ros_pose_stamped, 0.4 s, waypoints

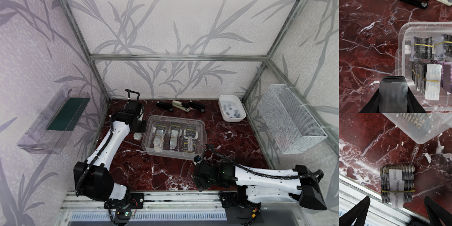R 93 -112 68, 25 15 -96, 50 -87 0, 93. L 337 236 186, 43 -6 -90, -13 -99 0, 37. Camera -120 76 883, 63 -1 -77, -1 -100 1
right_pose: {position: {x: 0.0934, y: -0.1119, z: 0.0679}, orientation: {x: -0.956, y: -0.255, z: -0.140, w: 0.040}}
right_gripper: {position: 0.0930}
left_pose: {position: {x: 0.3371, y: 0.2360, z: 0.1864}, orientation: {x: 0.973, y: -0.066, z: 0.222, w: 0.014}}
left_gripper: {position: 0.0368}

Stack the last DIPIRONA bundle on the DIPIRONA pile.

right_pose: {position: {x: 0.0928, y: -0.1069, z: 0.0408}, orientation: {x: -0.955, y: -0.254, z: -0.147, w: 0.047}}
right_gripper: {position: 0.0934}
left_pose: {position: {x: 0.3372, y: 0.2360, z: 0.1864}, orientation: {x: 0.973, y: -0.066, z: 0.223, w: 0.014}}
left_gripper: {position: 0.0234}
